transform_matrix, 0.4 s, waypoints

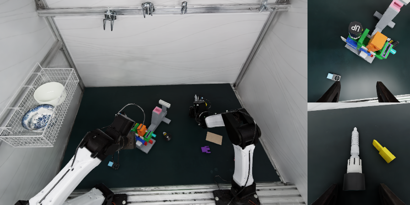R 516 -231 15, 79 -17 -59, -20 -98 1, 65. L 210 193 224, 52 -11 -84, -5 -99 10, 59. Camera -129 82 875, 64 -2 -77, -4 -100 -1
right matrix: 0.576 -0.198 0.794 0.516 -0.107 -0.980 -0.167 -0.231 0.811 0.011 -0.585 0.015; gripper: 0.065
left matrix: 0.850 -0.049 0.524 0.210 0.012 -0.994 -0.112 0.193 0.526 0.101 -0.844 0.224; gripper: 0.059

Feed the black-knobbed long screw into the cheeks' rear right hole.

right matrix: 0.557 -0.182 0.810 0.531 -0.106 -0.983 -0.148 -0.227 0.824 -0.003 -0.567 0.017; gripper: 0.066
left matrix: 0.850 -0.048 0.525 0.211 0.012 -0.994 -0.110 0.193 0.527 0.100 -0.844 0.224
